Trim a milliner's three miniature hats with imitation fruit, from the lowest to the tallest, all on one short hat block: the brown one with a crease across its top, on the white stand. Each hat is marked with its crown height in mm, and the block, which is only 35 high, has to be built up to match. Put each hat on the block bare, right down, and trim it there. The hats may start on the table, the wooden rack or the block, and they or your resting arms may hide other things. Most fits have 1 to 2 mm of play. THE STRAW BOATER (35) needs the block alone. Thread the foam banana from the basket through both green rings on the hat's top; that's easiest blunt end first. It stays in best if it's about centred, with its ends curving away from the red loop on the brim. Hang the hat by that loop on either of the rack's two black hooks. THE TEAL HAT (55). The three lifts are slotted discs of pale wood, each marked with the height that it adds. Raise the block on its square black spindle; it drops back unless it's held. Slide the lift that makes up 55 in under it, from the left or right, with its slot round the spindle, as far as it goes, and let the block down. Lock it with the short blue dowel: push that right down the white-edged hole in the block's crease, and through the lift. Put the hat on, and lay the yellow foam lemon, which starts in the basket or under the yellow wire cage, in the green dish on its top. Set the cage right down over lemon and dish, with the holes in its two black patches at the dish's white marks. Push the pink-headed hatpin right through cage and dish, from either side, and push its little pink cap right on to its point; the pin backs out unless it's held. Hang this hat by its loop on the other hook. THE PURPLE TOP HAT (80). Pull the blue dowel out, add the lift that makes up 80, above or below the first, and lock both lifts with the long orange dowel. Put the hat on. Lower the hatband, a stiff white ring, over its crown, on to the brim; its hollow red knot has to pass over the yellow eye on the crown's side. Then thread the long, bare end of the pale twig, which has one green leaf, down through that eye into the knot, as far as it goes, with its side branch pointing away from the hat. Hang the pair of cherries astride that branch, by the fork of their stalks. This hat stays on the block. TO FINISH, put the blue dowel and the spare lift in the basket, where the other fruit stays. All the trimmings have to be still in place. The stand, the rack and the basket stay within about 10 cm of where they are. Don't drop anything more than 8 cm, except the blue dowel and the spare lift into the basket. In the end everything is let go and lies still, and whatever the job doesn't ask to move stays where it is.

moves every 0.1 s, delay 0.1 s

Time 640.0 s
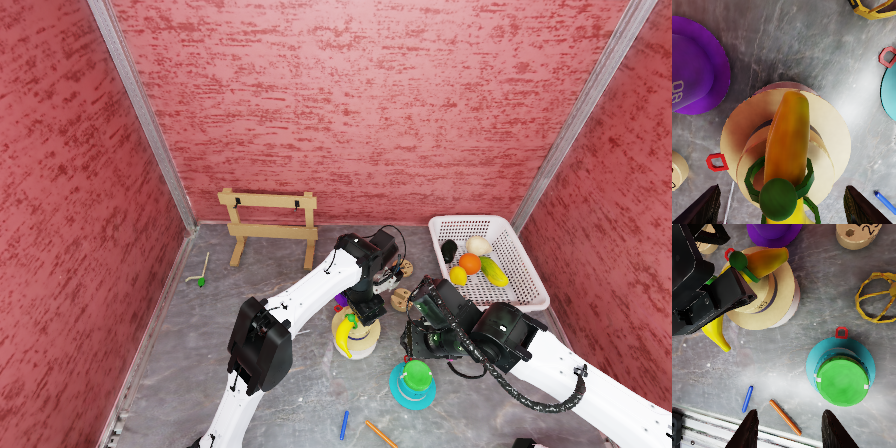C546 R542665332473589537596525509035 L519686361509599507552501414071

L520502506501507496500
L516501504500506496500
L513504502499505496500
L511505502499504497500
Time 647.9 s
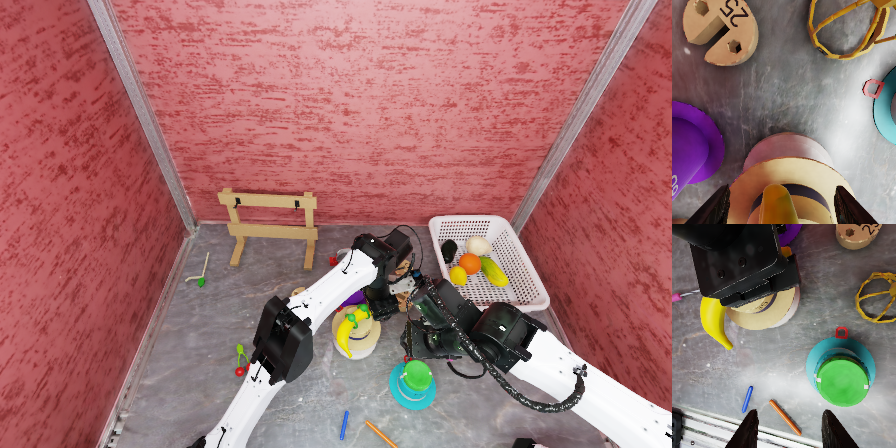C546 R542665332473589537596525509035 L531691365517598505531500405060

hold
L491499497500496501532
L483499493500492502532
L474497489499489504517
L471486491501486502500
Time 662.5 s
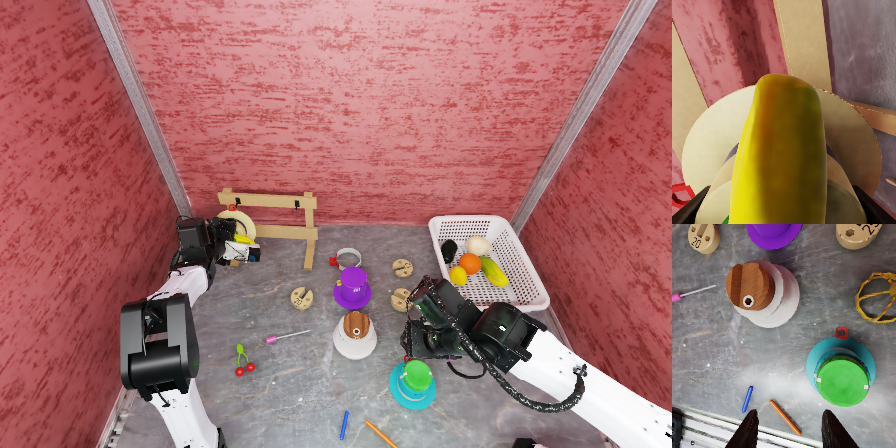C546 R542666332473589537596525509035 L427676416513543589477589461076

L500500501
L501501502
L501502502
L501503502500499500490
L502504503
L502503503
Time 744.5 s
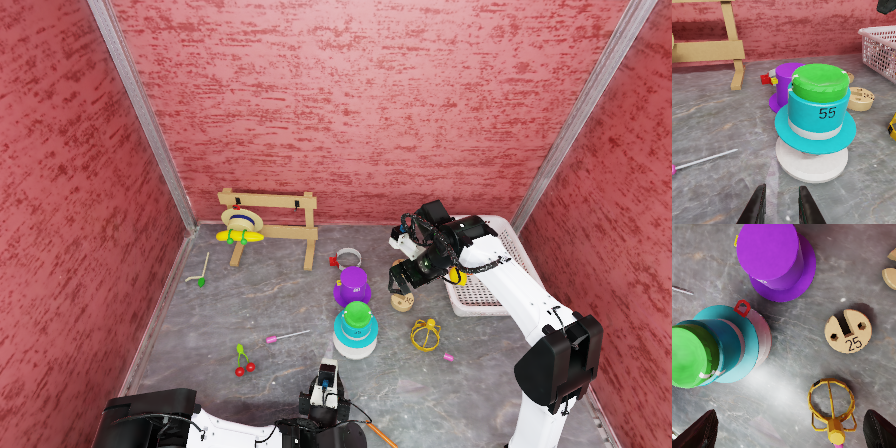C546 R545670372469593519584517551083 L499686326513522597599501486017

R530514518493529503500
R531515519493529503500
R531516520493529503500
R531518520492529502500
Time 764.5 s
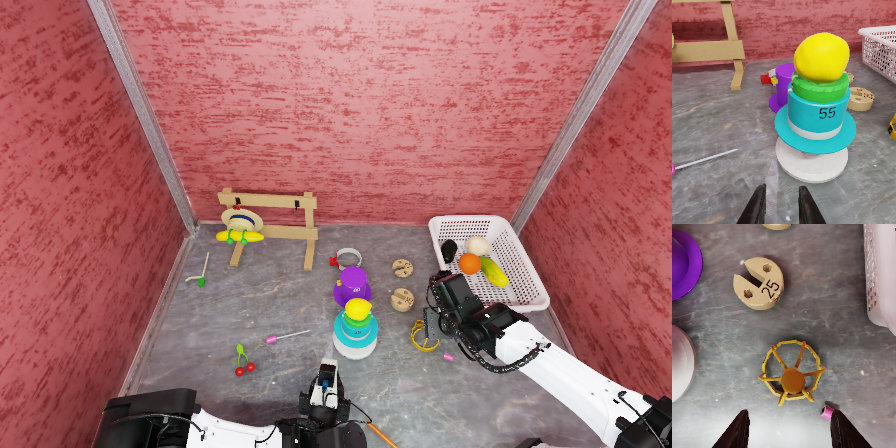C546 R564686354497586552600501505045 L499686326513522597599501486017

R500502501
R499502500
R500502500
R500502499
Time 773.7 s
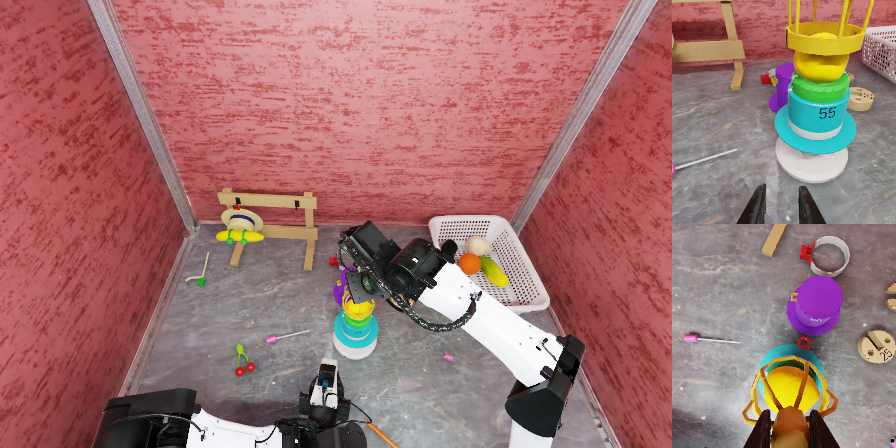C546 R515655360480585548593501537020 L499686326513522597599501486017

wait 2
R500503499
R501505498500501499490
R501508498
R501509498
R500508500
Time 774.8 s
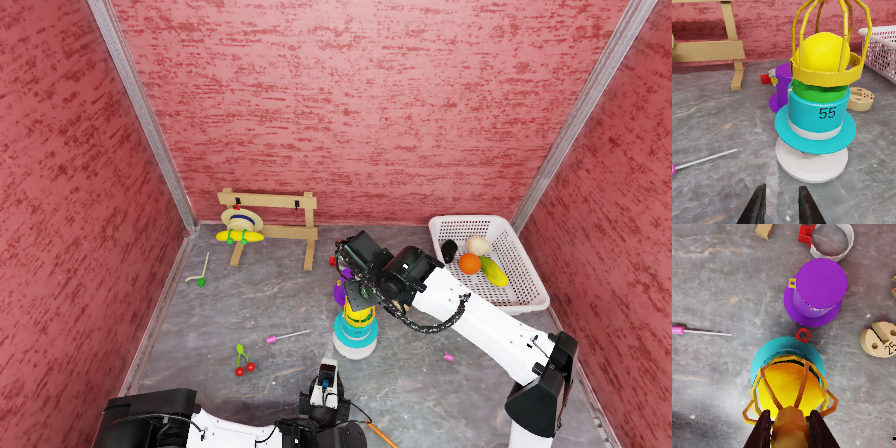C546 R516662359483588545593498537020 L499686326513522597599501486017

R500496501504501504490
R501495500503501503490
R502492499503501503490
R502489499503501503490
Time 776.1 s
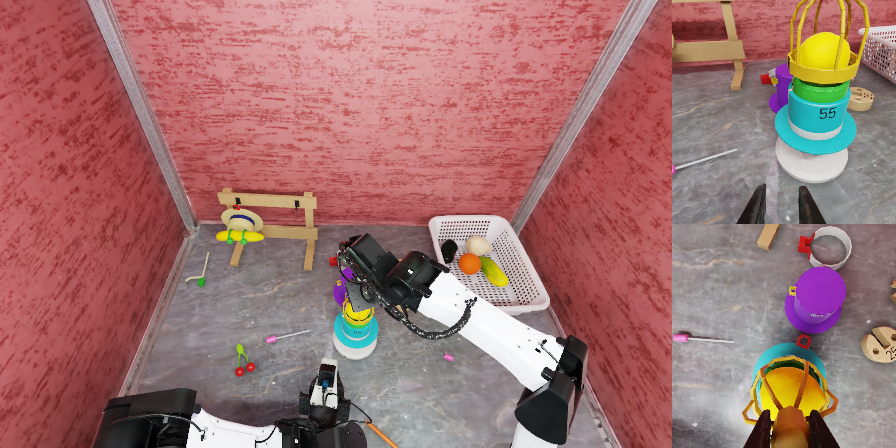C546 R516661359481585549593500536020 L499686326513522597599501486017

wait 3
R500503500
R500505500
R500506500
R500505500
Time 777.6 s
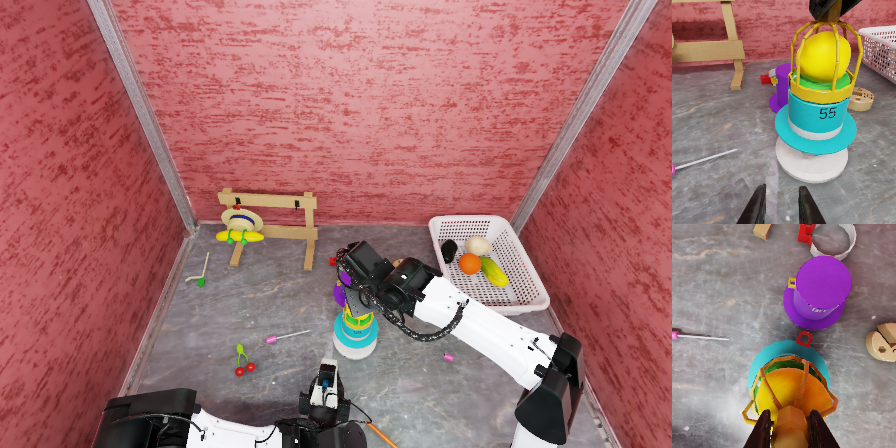C546 R516667359482586548593499536020 L499686326513522597599501486017

R500500500
R500501499
R500501500
hold
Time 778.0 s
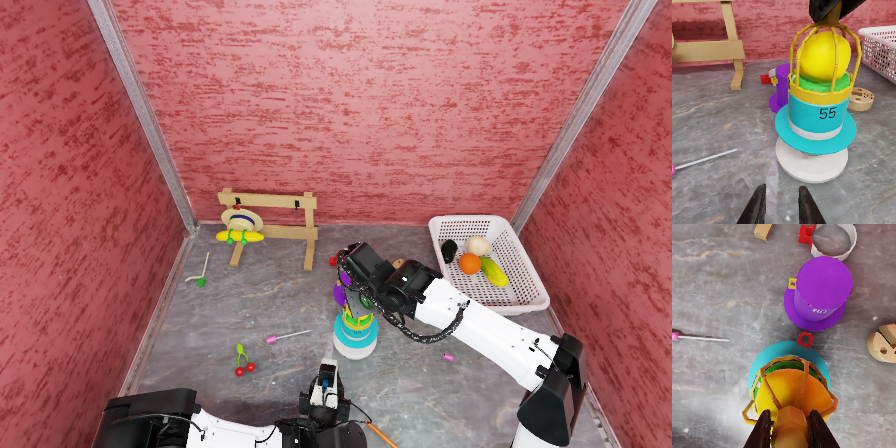C546 R516668359481585549593500536020 L499686326513522597599501486017

hold
hold
R500501500500500500531
R500501500500500500531
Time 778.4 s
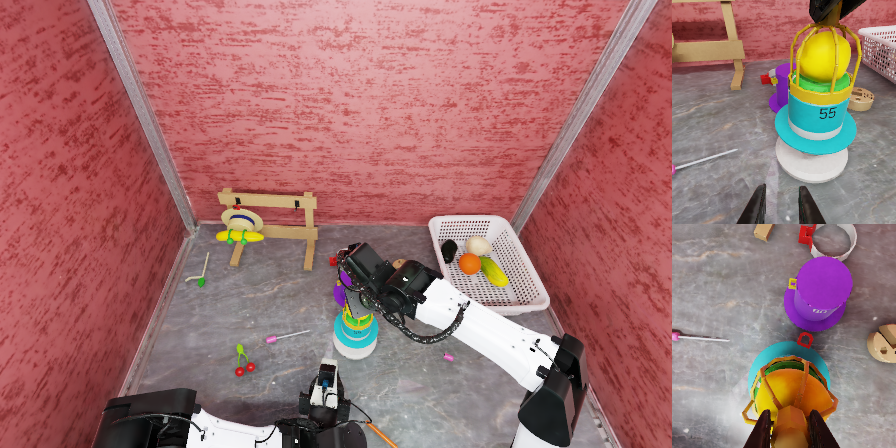C546 R516668359481585549593500536028 L499686326513522597599501486017

R500501499500500499521
hold
hold
hold
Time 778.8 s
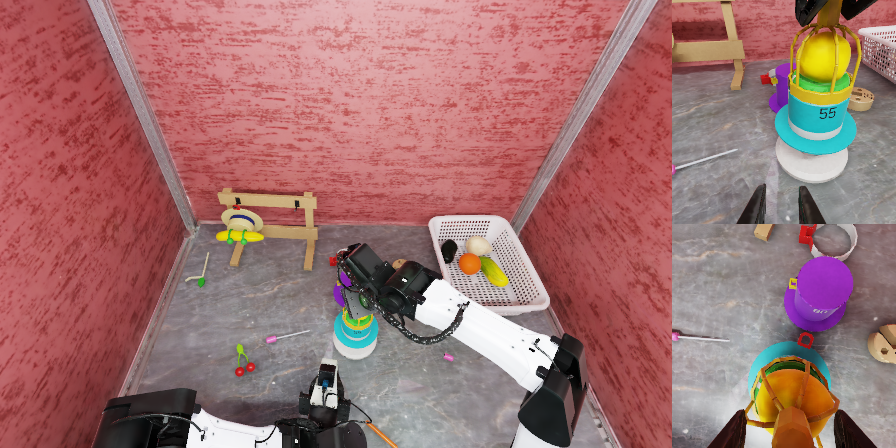C546 R516668359481585549593500536049 L499686326513522597599501486017

hold
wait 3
R502487495 L495502503497504502520
R504474491 L489504506495507503520
R508465488499499500500 L481507510491514504511
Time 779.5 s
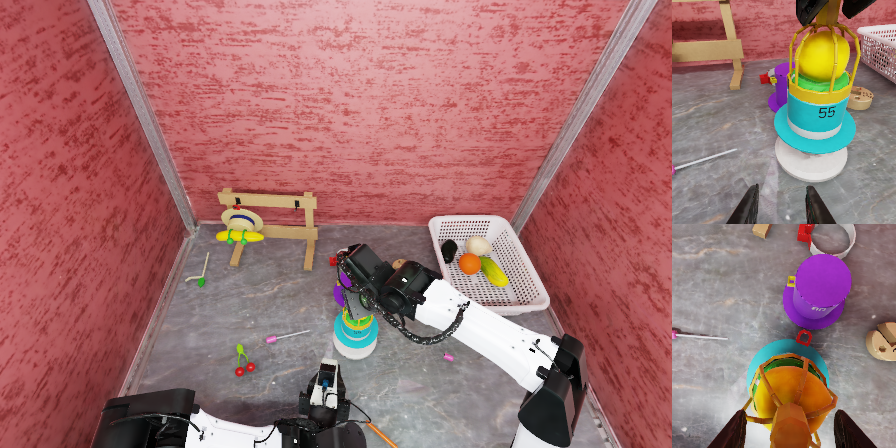C546 R516667358482586549593499536049 L498686326514523596599502485031

R514465486 L477510513489518505500
R529477483498497498500 L480512513487523507500
R541486482497495498500 L485513510487526508500
R536493485497494499500 L495515503489524509500
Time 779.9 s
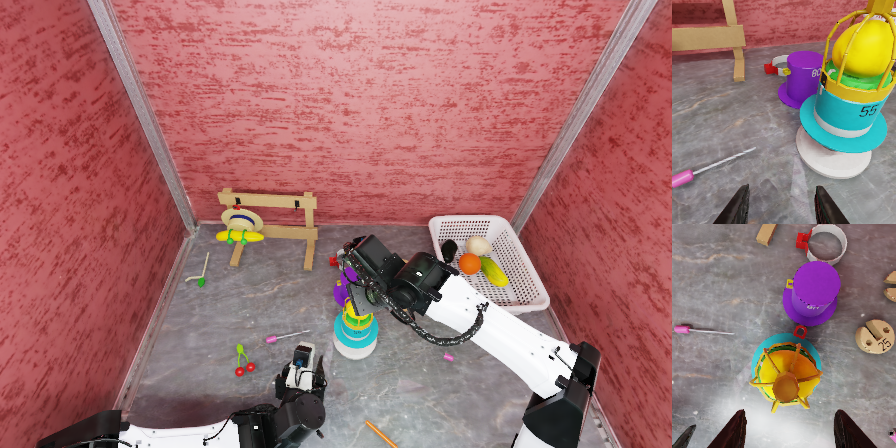C546 R519657355481585549593499537049 L487687333522532592597499476036

R536506489499492500500 L499519498489525510500
R532518491501489502500 L500521496489525510500
R534526491503487504500 L493521499488523509500
R520513498505489506500 L498516496491520507500
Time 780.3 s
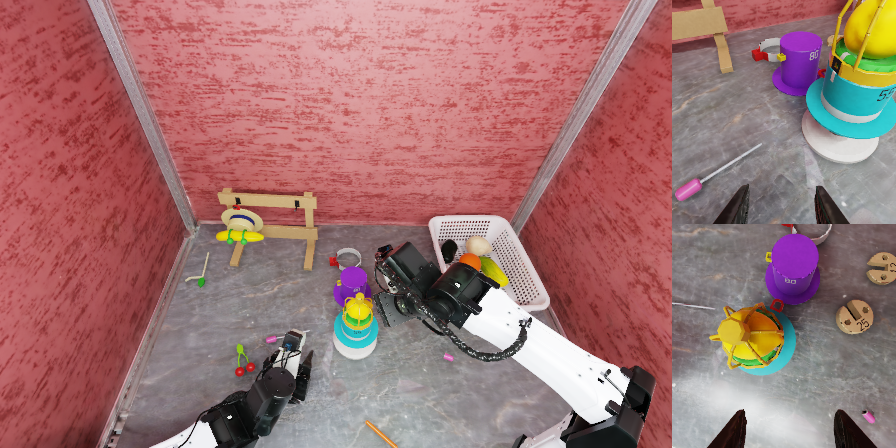C546 R536662349481587545591498542049 L480690337534544583592502462036

R515509501508487509486 L500514495492522505500
R513512503509486510486 L500511497493523504500
R523522500509485510492 L493509502493522503500
R514513501509487508500 L501503499496521501500
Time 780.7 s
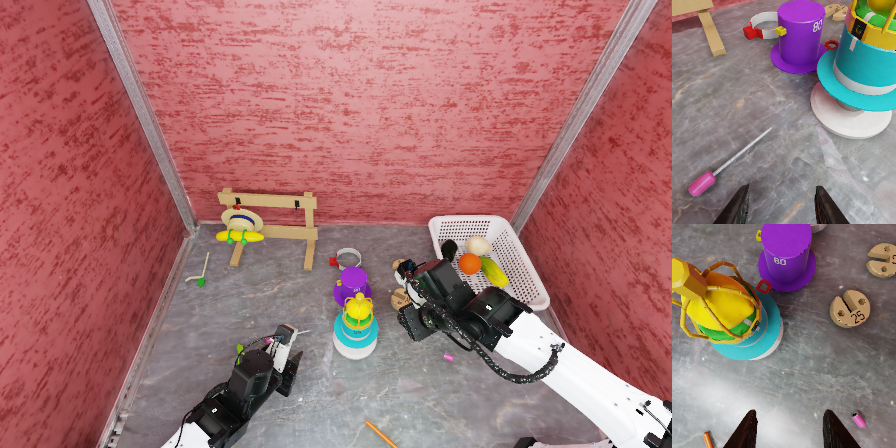C546 R544667347473584547588501548036 L475694339539552576588503453036

R511510502510485509500 L504499499497523500500
R511512502511484510500 L502495502499525499500
R520520499510484510500 L494494507500524499500
R514514499509486509500 L500493504502522498500
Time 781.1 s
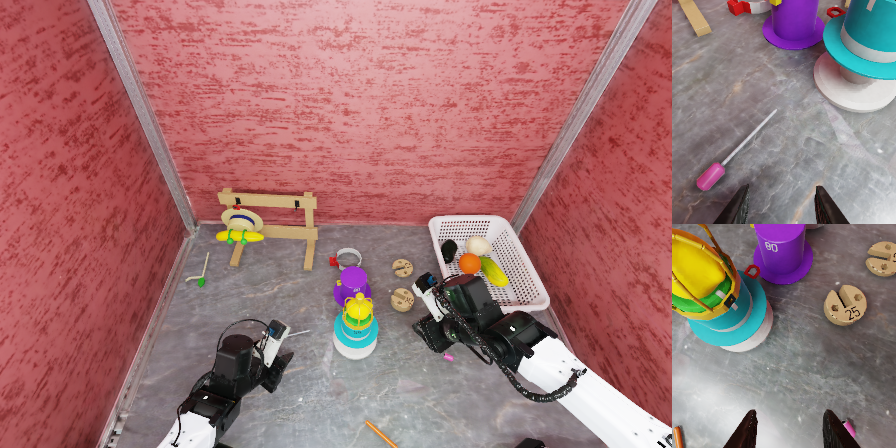C546 R553675346465579550584503555036 L470698341546559566582501443036

R510510500511484509500 L502492503504524497500
R512512499512483510500 L499493504504525496500
R521519497512482510500 L492492509505525496500
R513513497510484509500 L497491507506522496500
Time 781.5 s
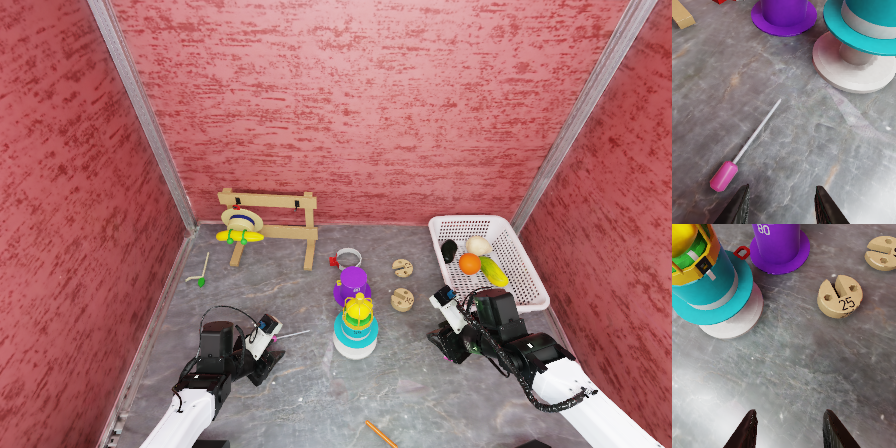C546 R562682345456574551579505561036 L465700343555562556573498432036

R510511496512482509500 L498493503506523496500
R511511495513480509500 L496492504508523495500
R520518493513481510500 L489495508507522495500
R513513494511482508500 L493495504506519494500
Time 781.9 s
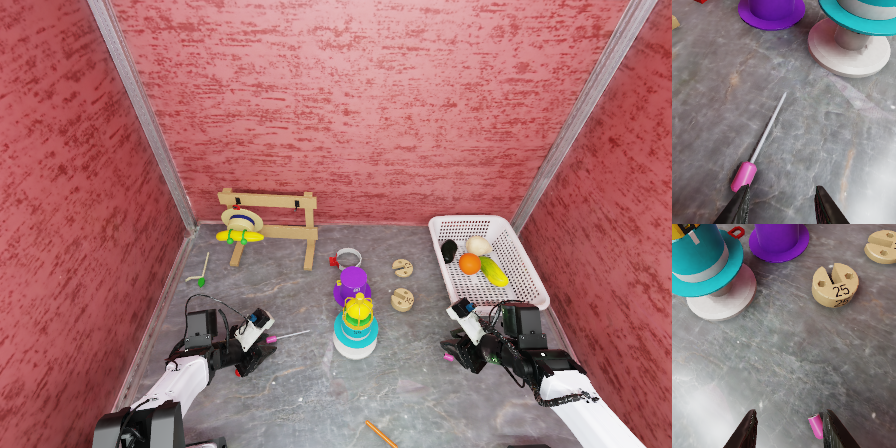C546 R571689344448568551574506567036 L460702347563562547561497421036

R511514492512481509500 L494494502506520494500
R511514492513481509500 L494494501506520493500
R515517490512483510500 L492495503505518493500
R512514490512484509500 L494495500504516493500
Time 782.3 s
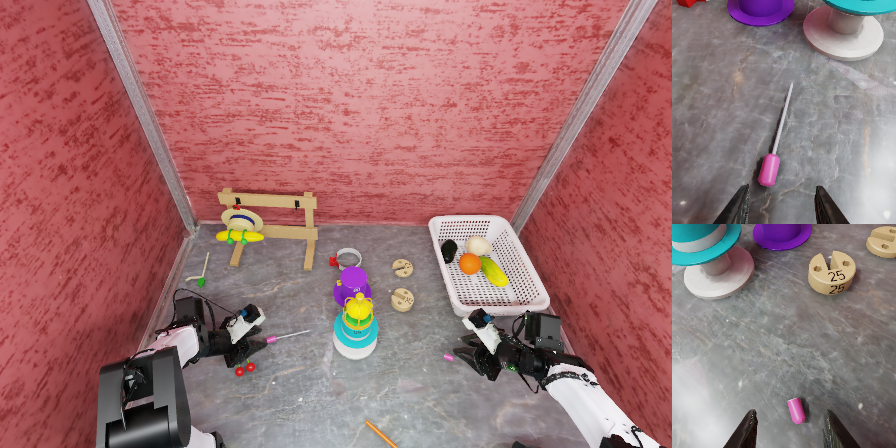C546 R579696343439562549566506575036 L454703351570561538548499412036

R503506490511485508500 L500493496504513493500
R501502491510487508500 L501492496503511492500
R501499494509489508500 L501492496502509492500
R503498496508492508500 L500493498501507492500
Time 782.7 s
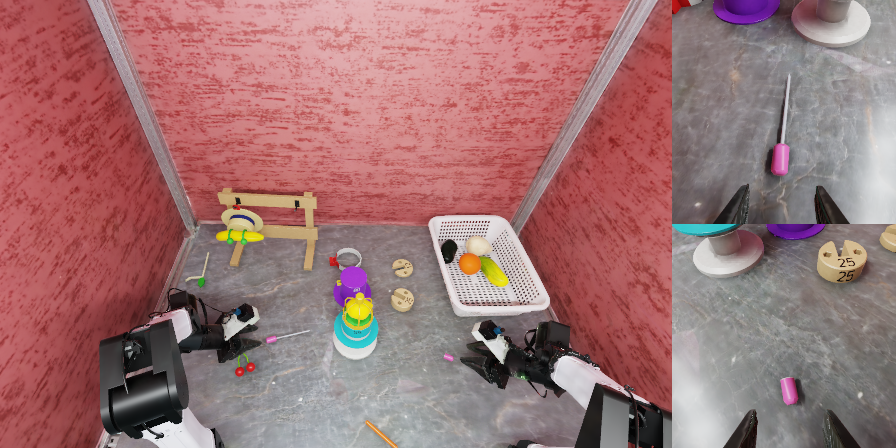C546 R584702341432557546558503581036 L451704352574560530537501407036

R502497496507493508500 L501492499501505492500
R501497496506494508500 L502492498501504492500
R501497496505495508500 L502492499501503492500
R501497496505496508500 L501492500500503492500
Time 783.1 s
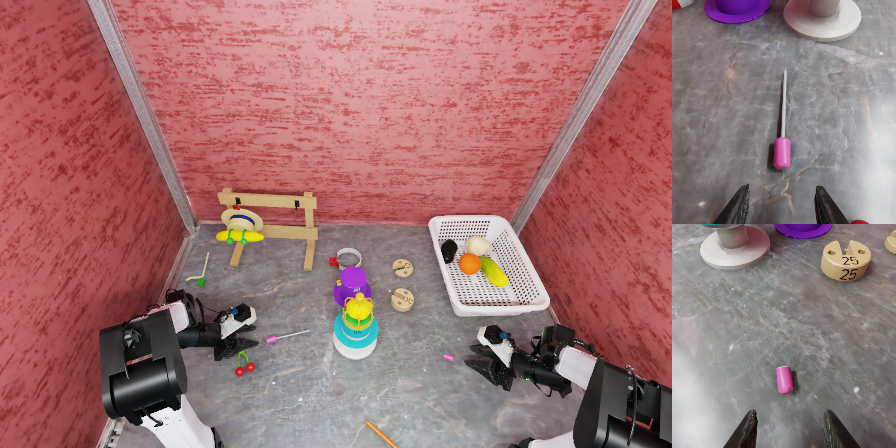C546 R586704341429554544553501585036 L450705352576560526531502405036

R501497495504497508500 L501492501500503492500
R499495496503498508500 L502492500500502492500
R497493497503499508500 L503492498500501492500
R496492498502499508500 L504492497499500492500
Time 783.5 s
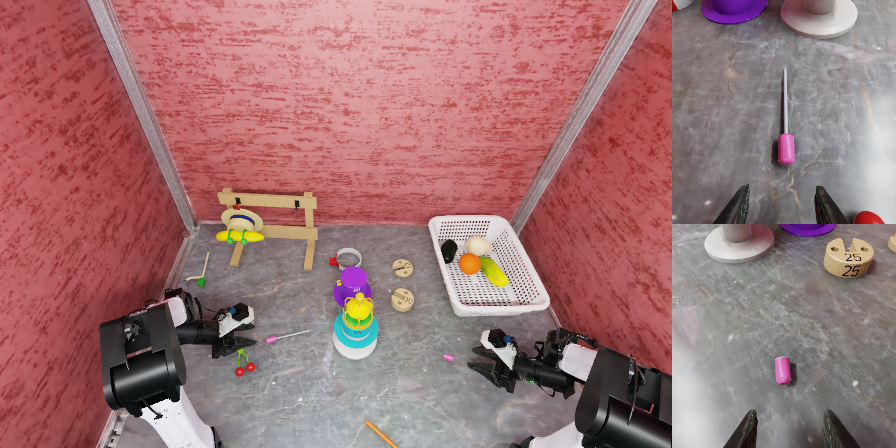C546 R588705340427553543550499586036 L449705353577559524528502404036

R496492498501500508500 L505492499499499492500
R496492498501501508500 L505491500499499492500
R496492498501501508500 L504491500499499492500
R496494498500501507500 L504492500500499493500
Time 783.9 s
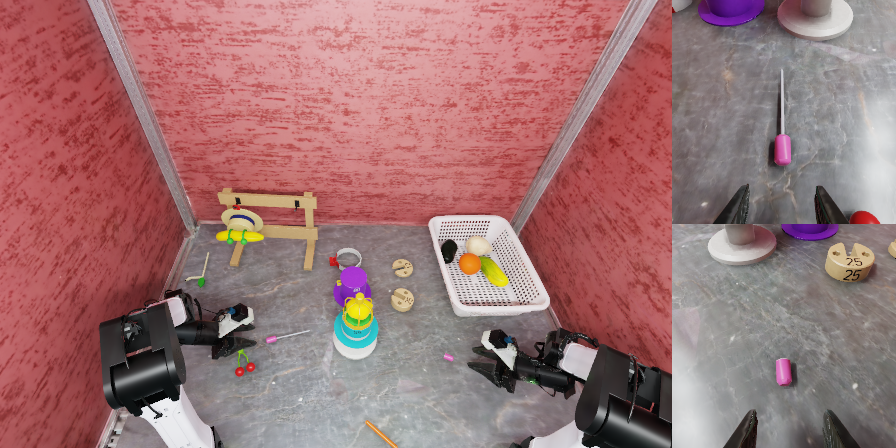C546 R588705340426551544550498587036 L449705352578558523528501404036

R496496498500500506500 L503494500500499495500
R498497499500500503500 L503496499500499497500
L501499499
hold
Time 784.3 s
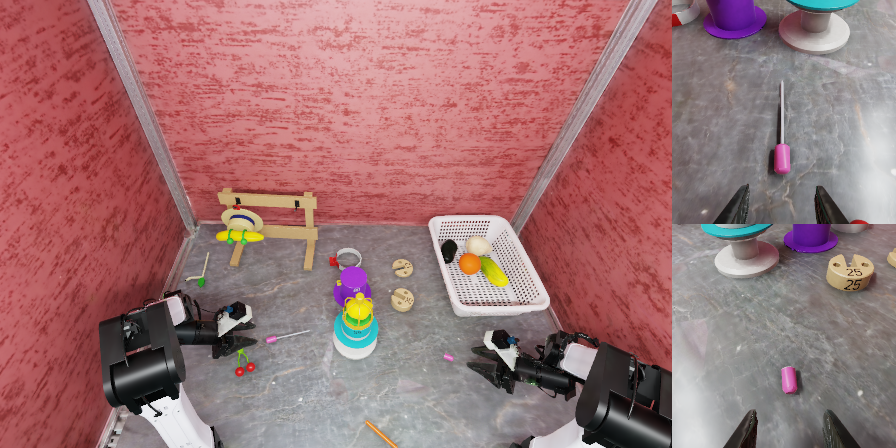C546 R587704339423547544550501587036 L450703353581554524528500404036

hold
hold
hold
hold
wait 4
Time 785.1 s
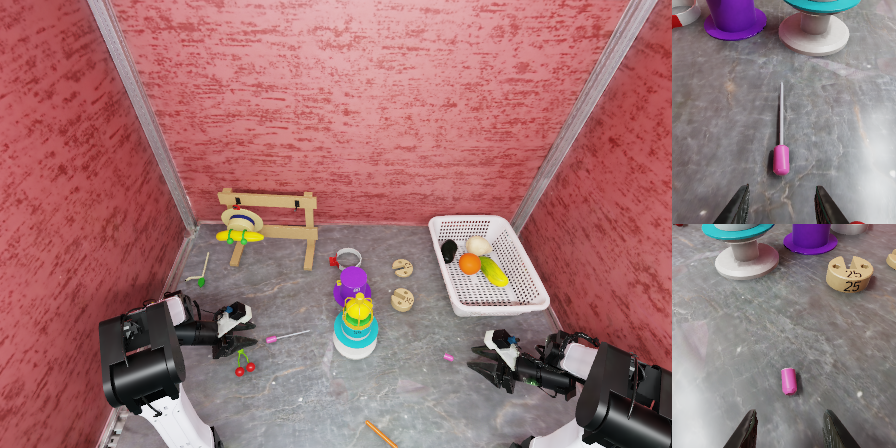C546 R587703339423546544550501587036 L450703352581553524529500404036

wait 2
R493511505500497499500
R487520509500494499500
R487521509499494500500
R486523507499496500500
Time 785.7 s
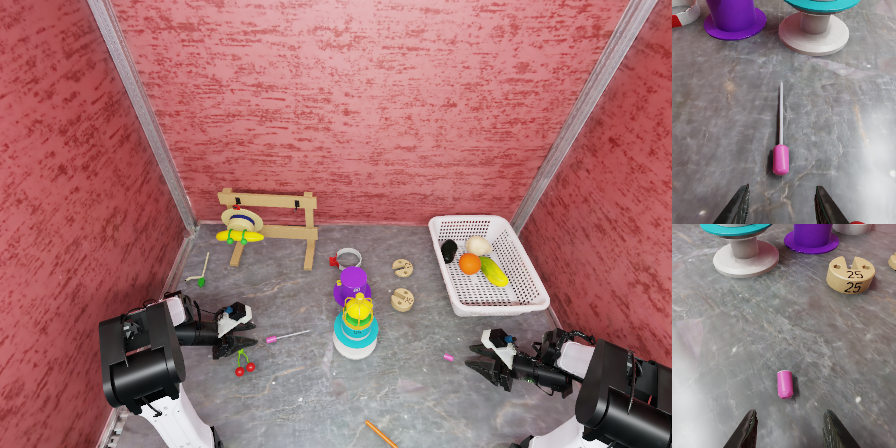C546 R585705341422547542548500588036 L450703352581553524529500404036

R488520507
R486520506
R487519504
R490517504498500500500
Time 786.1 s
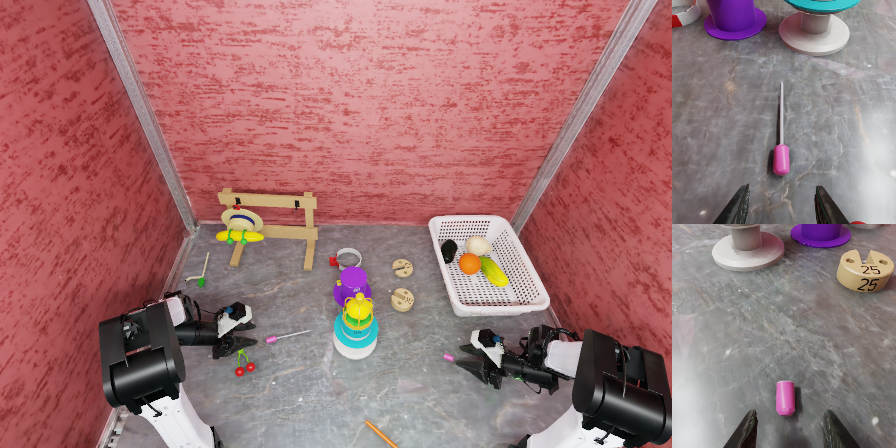C546 R582710343421547540545499589036 L450703352581553524529500404036

R493513503
R493513501
R492513499
R491515498497499500500
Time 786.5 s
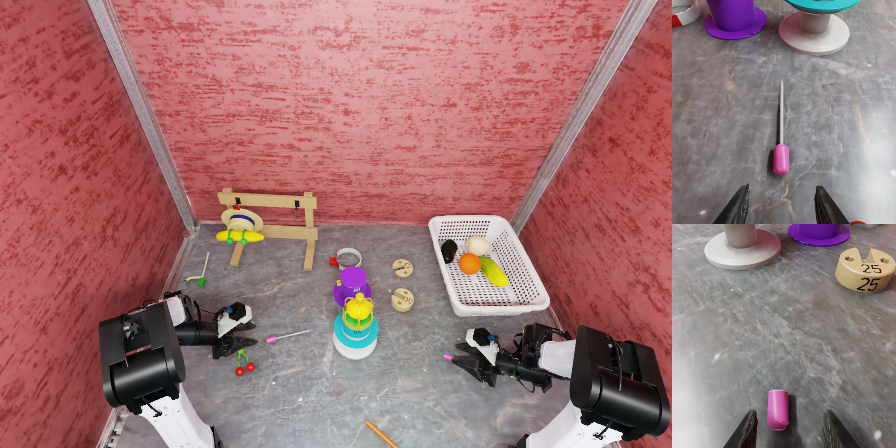C546 R580712345421546541545498589036 L450703352581554524529500404036

R491515498497499500500
R492514499
R493512497
R494510496
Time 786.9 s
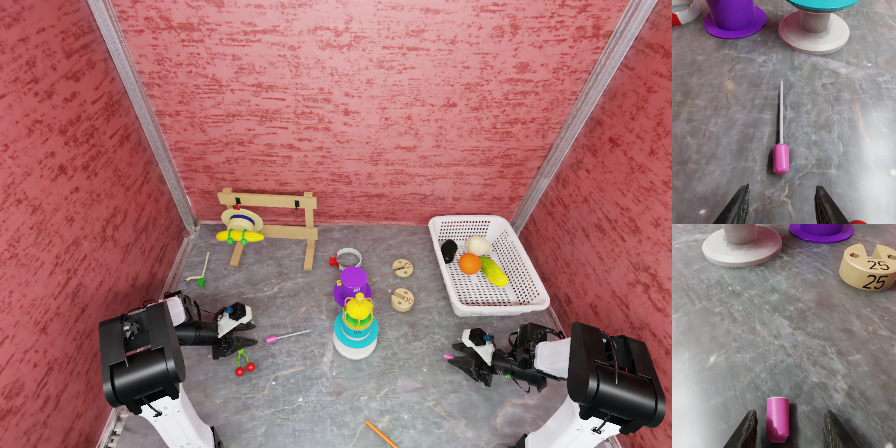C546 R579714346421546540545498589036 L450703352581554524529500404036

R495509495
R495509495497500500500
R496509495497500500500
R495509494497500500500
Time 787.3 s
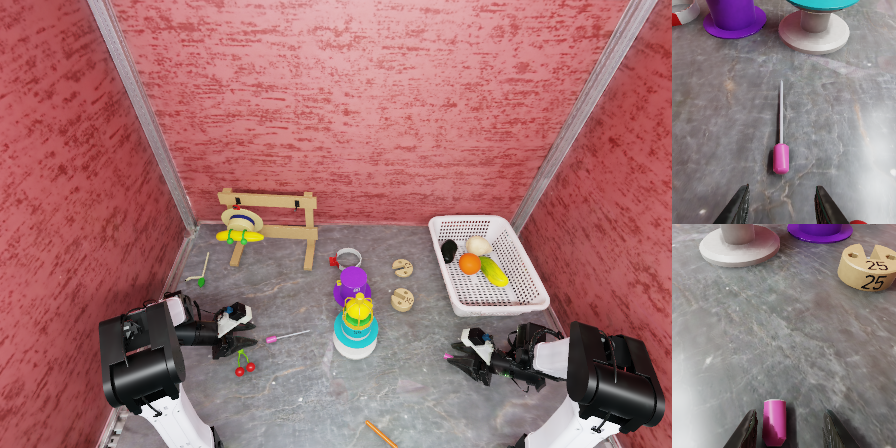C546 R579714346421546541545498589036 L450703352581554524529500404036

R496507495
R498504498
hold
hold
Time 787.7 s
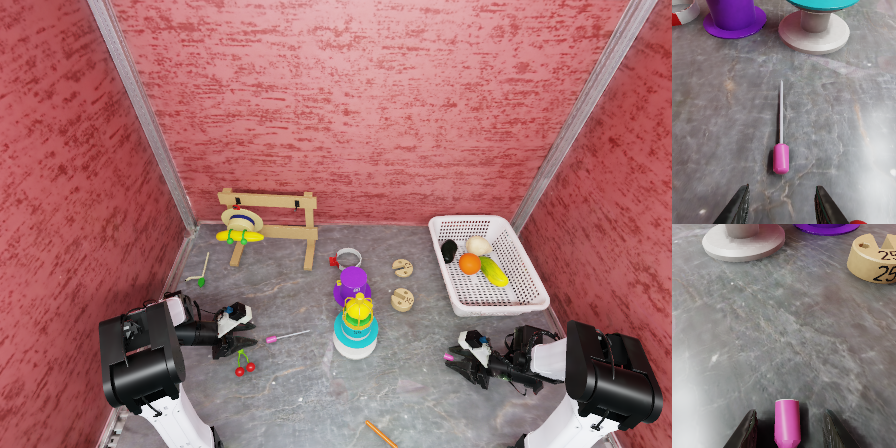C546 R577716345421547540545500589036 L450703352581554524529500404036

hold
hold
hold
R500500499500500500470
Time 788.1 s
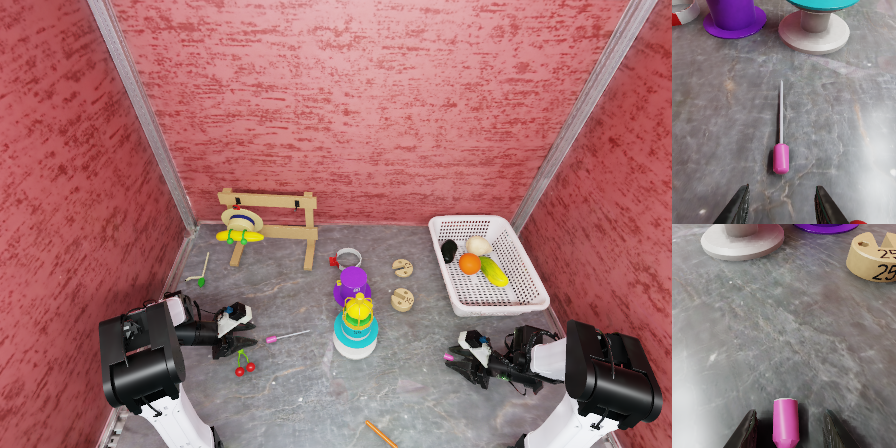C546 R578717345421547540545500589036 L450703352581554524529500404036

R500500499500500500470
R500500499500499500485
R500500499500499500494
R500500499500500500494
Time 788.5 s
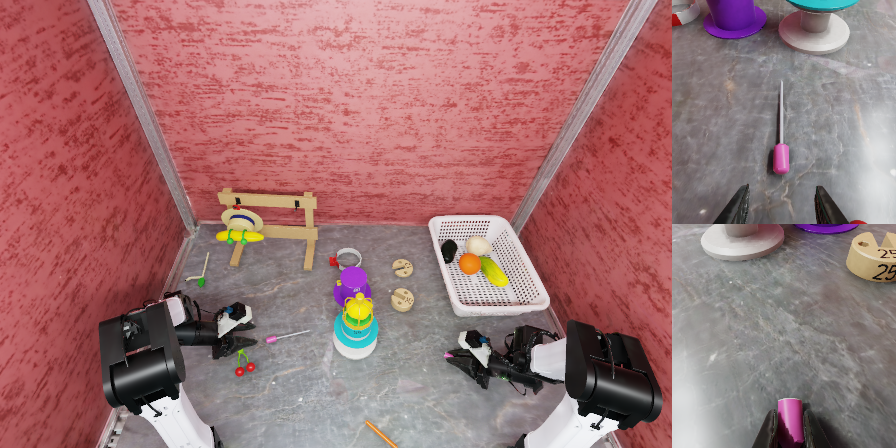C546 R578717345421547540545500589013 L450703352581554524529500404036

R500500500500500500494
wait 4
L508510503
L514519505
L513519506
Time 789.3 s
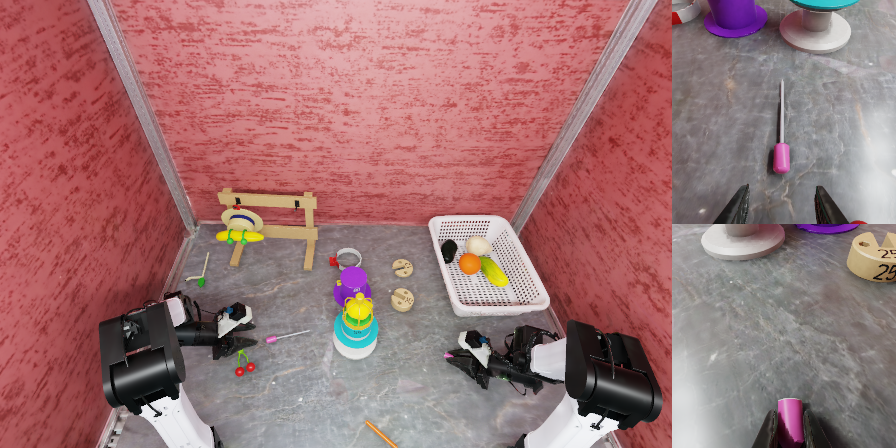C546 R577717345421547540545500589013 L450704352581554525529500404036

L514519509
L512519510
L514521508
L513520506
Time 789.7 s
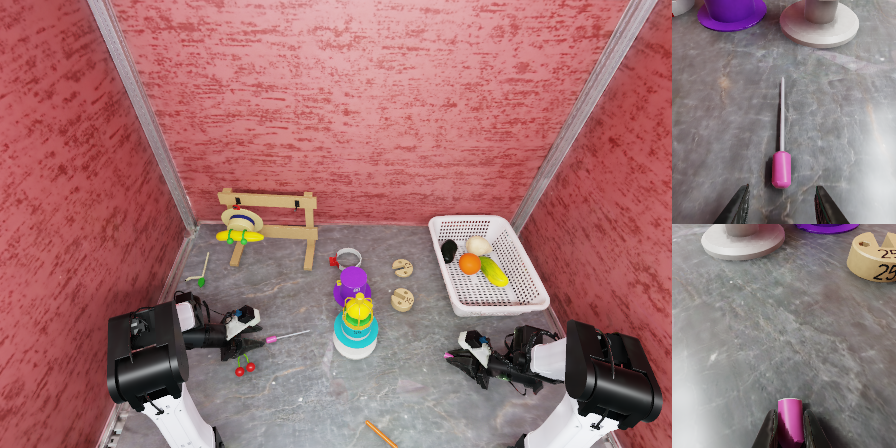C546 R577717345421547540545500589013 L454709353580555525529501404036

L511516507
L508512506
L508511505
L508511503
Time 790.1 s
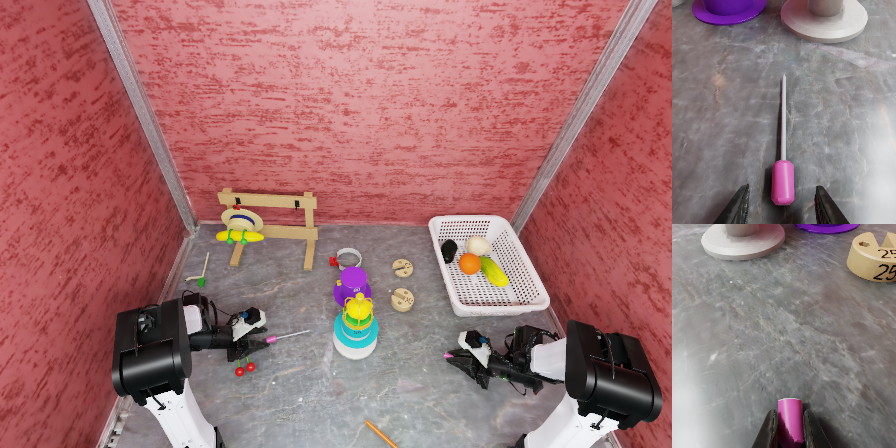C546 R577717345421547540545500589013 L456712355580555526530501405036

L510512502
L510513502
L510512502
L507510502
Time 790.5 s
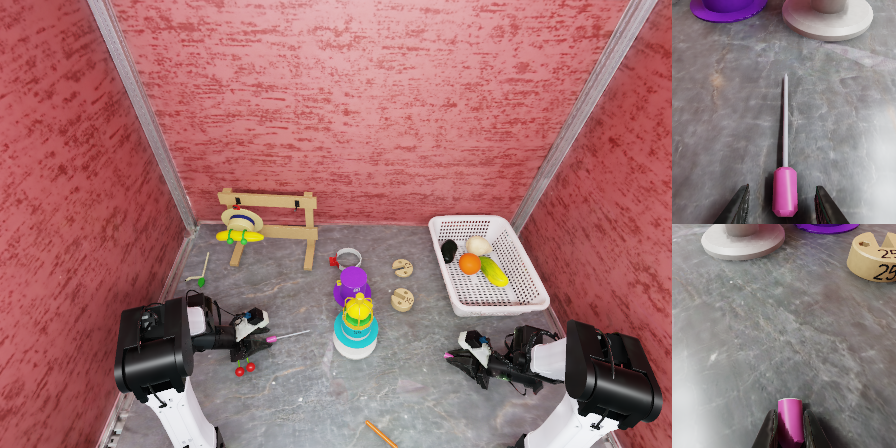C546 R577717345421547540545500589013 L457714355580555526530501405036

L506507501
L505506500
L505506500
L505506499
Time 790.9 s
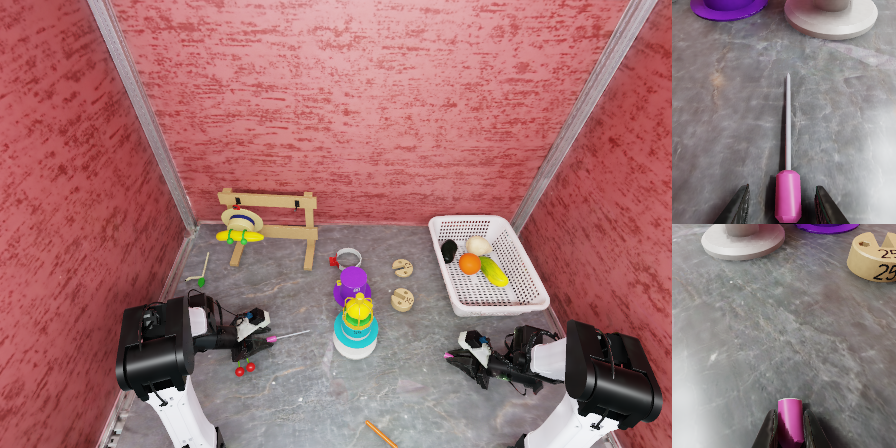C546 R577717345421547540545500589013 L458715356579555526531501405036

L505506499
L505504499
L503501500
hold
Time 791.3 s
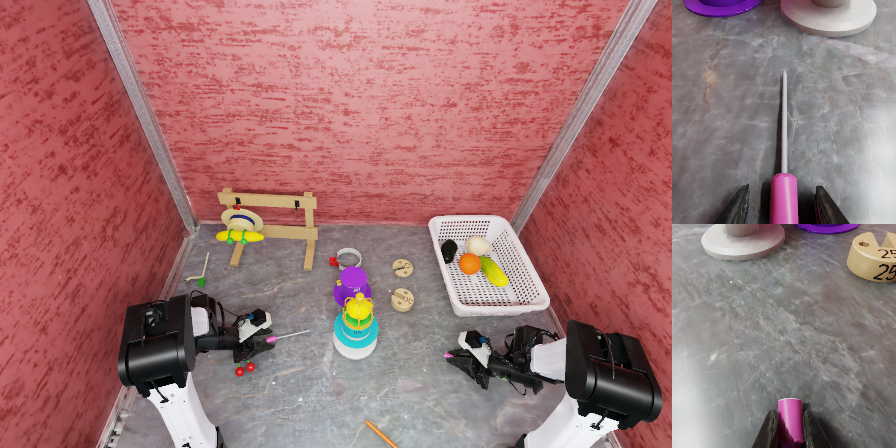C546 R577717345421547540545500589013 L459717356580555525530500404036

hold
hold
L501499500500501499470
L501499500500501499470
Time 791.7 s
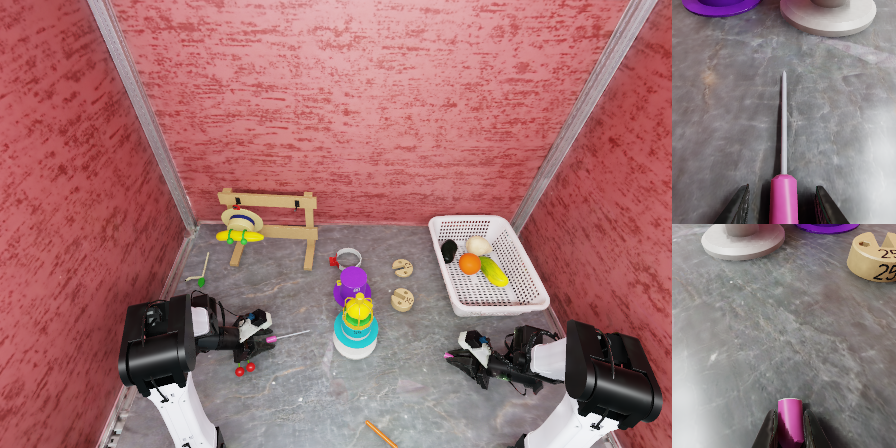C546 R577717345421547540545500589013 L459717356580555525530500404029

L500499500500501499486
L500499501500500500494
L499499501501500500494
L499499501501500500494
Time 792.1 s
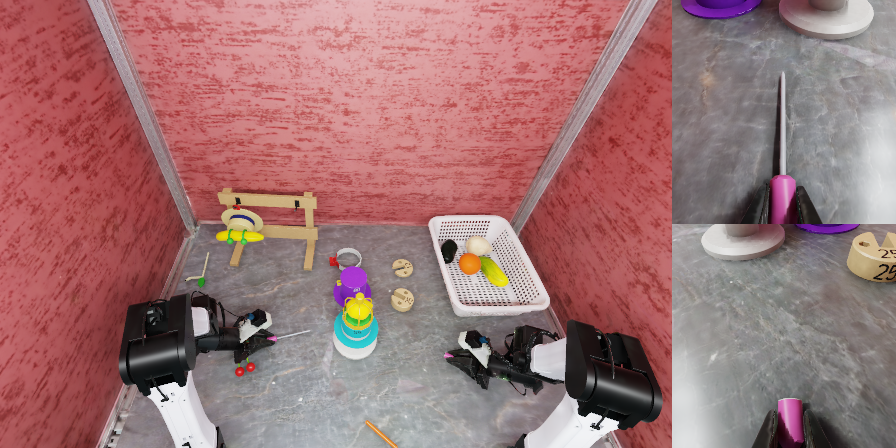C546 R577717345421547540545500589013 L459717355581554524529499404014

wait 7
R507491496 L493490499
R514483493 L486481497
R512475493500498500490 L486471496500502500490
R509468496502497500490 L489463495501504499490
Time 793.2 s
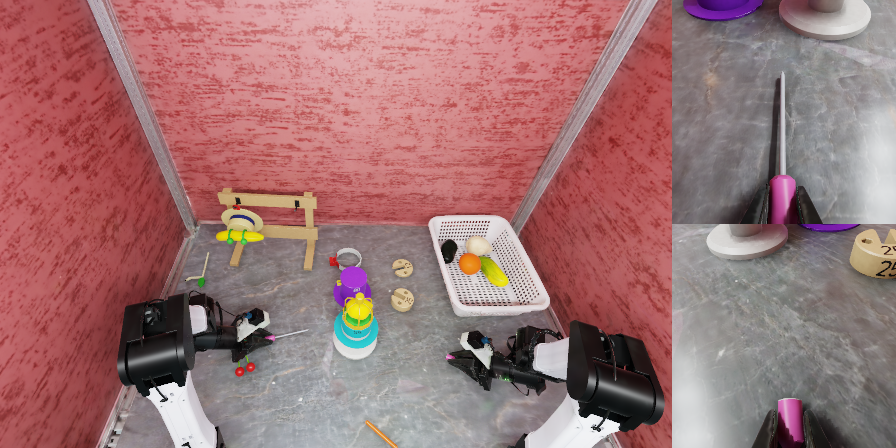C546 R579715344421548539545502589013 L457715356581554524529499404014

R493469499502493500490 L506459496500509498490
R482473502501492501490 L518458496499513497490
R484480502500494501490 L518469494498510497490
R477479507500493501490 L523468494498512496490
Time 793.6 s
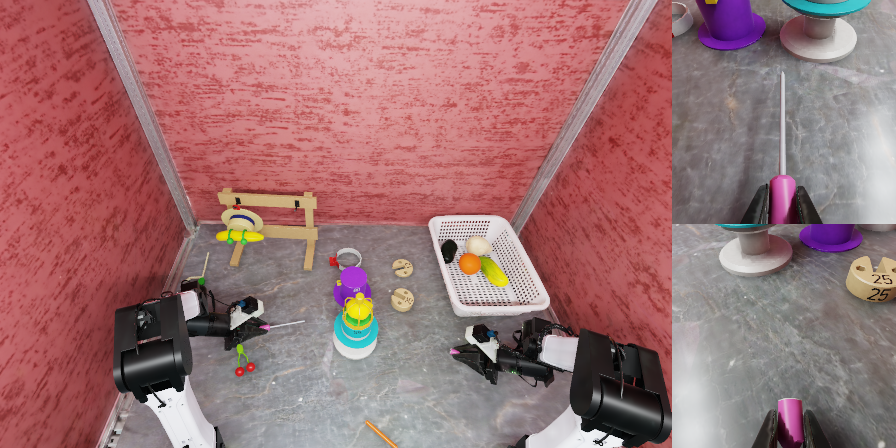C546 R578708344419548534539500592013 L457704358583553519522502402014

R474476512501492501490 L524467494497512496490
R467472516502491500490 L527461499499514496490
R467470518502491500490 L525466498498512495490
R467471518501492500490 L522475494495510495490
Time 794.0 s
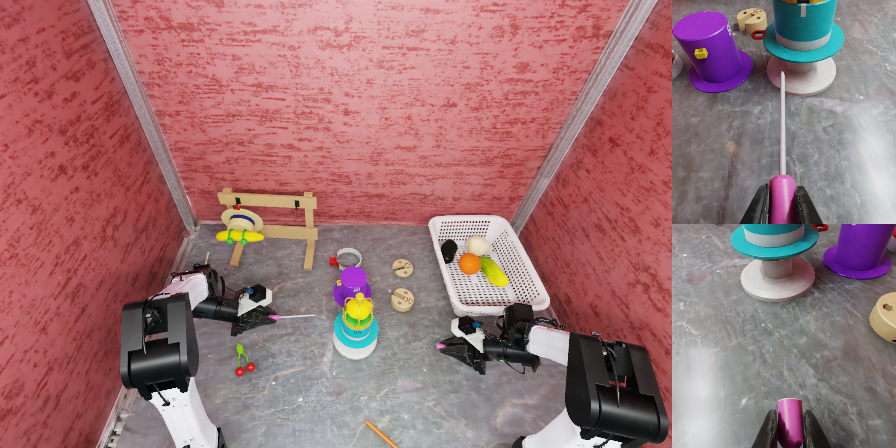C546 R568703346416548524528501596013 L464693360586551510508505400014

R467471520501491500490 L519482492493508496490
R478478514501495500490 L513489492494505497490
R478480513500495500490 L513492493495503498490
R475482512498494500490 L513496493496502499490
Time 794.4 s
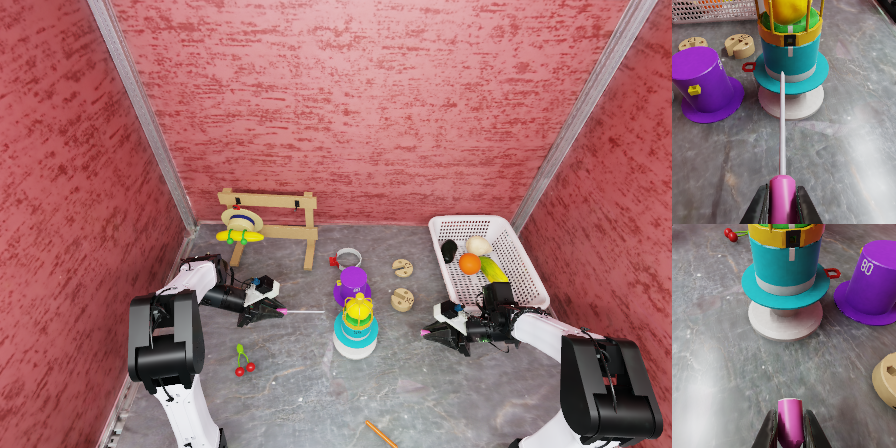C546 R558695351413547517518499598013 L469687360588548502500503400014

R467477516499491500490 L516496495497502499490
R476481513500494500490 L513496496497501499490
R479485510500495500490 L511496498
R481488508499496499490 L510497498
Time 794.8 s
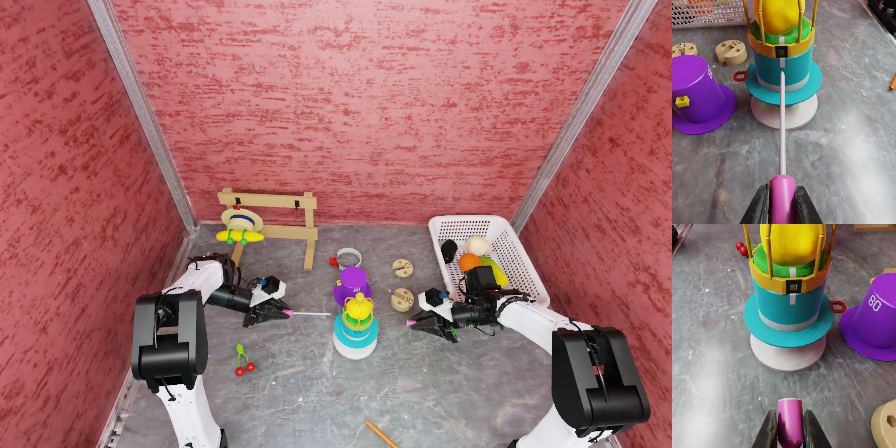C546 R549690355412547509509499600013 L473687359588547498497502400014

R478486510500495500490 L511497498
R482486509500496500490 L510497497
R485490507 L506496496
R487494505 L504495496
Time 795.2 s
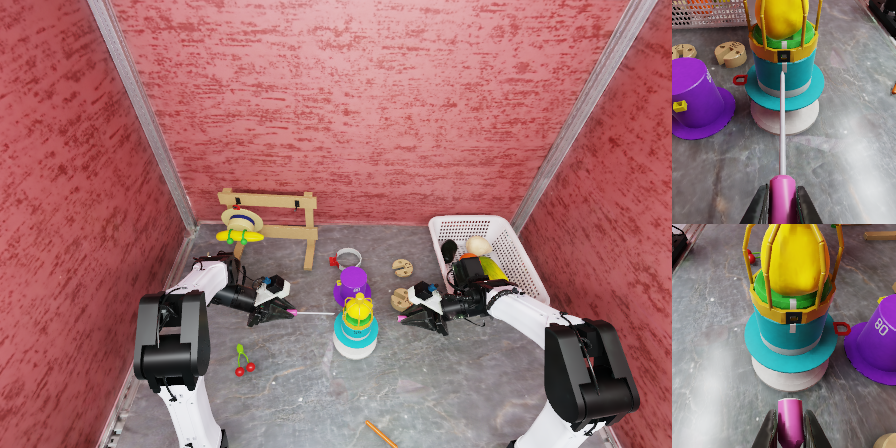C546 R543687357412548503503500600013 L475687360588547498497501400014

R487495504 L503496496
R490495506 L503496496
R491495508 L503496495
R491495508503501500490 L503496495
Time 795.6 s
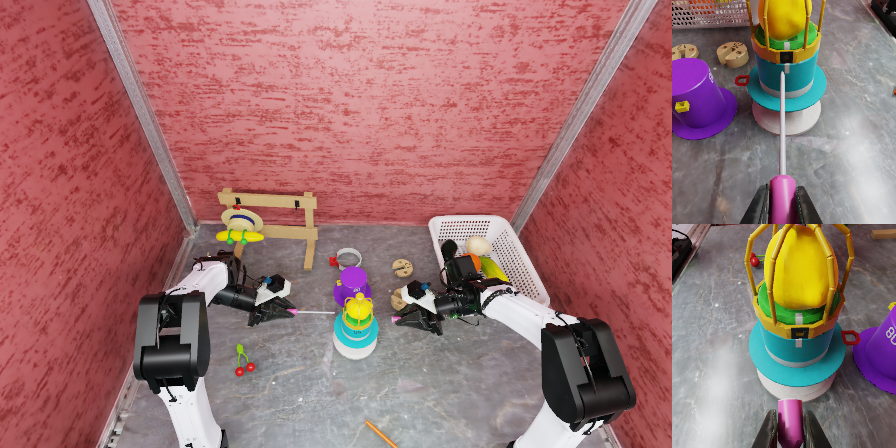C546 R540687356412548501502503600013 L475687360588547499498501400014

R490495507503501500490 L502496496
R490495507503501501490 L501497498
R493495508504501501490
R496496507504501501490
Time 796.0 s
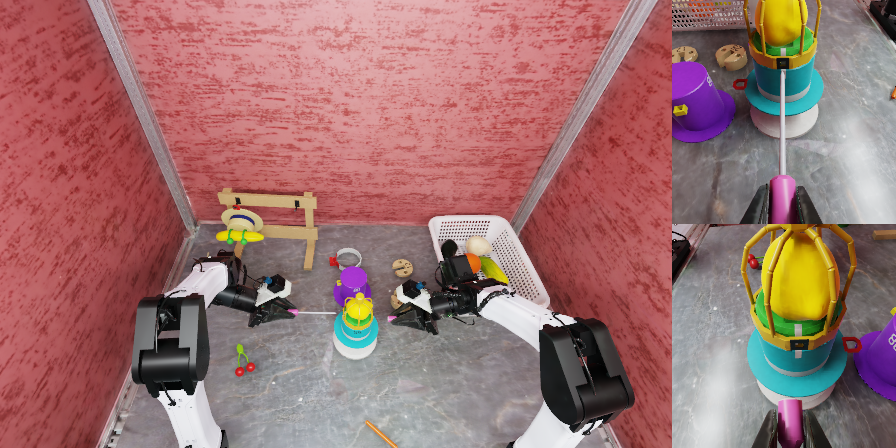C546 R537687356413548501503503600013 L476686359588547499498500400014

R498496506503501501490
R498497505
R498497504
R498497504
